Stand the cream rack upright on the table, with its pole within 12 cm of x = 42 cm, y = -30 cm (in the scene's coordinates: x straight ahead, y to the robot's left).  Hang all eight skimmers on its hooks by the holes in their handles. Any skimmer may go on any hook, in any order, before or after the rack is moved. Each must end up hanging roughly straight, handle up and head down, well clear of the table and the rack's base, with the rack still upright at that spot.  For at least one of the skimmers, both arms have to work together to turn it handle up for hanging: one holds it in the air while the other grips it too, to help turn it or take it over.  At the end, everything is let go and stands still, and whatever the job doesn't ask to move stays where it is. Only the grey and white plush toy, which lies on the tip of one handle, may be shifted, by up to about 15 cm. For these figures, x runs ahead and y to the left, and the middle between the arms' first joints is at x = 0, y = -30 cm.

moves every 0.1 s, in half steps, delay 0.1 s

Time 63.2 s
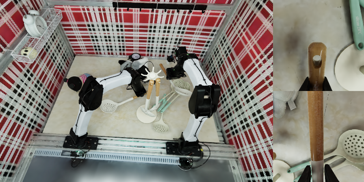C556 R557684398476594526594515530020 L510702374526596508542496409020

L517358515529496454490
L522370495533494454490
L499378454533488456490
L477356419539480451490
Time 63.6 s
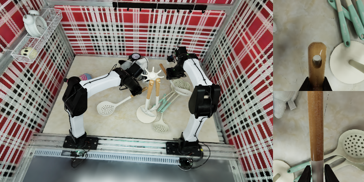C556 R557684398476594526594515530020 L506691367539590519546499411020

L497348448539484453490
L501342456543480449490
L497358456543476447490
L478370435541472447490
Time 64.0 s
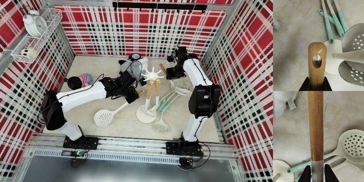C556 R557684398476594526594515530020 L504679353550580534551504414020

L485344427544480439490
L496352470537482446490
L499346478536482442490
L498342470534486442490
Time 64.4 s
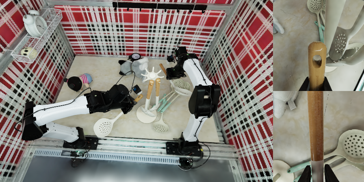C556 R557684398476594526594515530020 L503667342561565546555507417020

L493328446538492437490
L492342464531492444490
L487332477528490440490
L483330477524490440490
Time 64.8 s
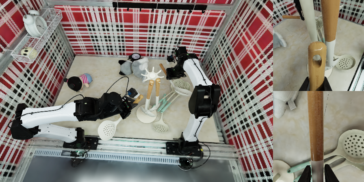C556 R557684398476594526594515530020 L503653333571548552554509417020

L483352483521492449490
L488344495517494445490
L491336517514492441490
L491352519513492447490
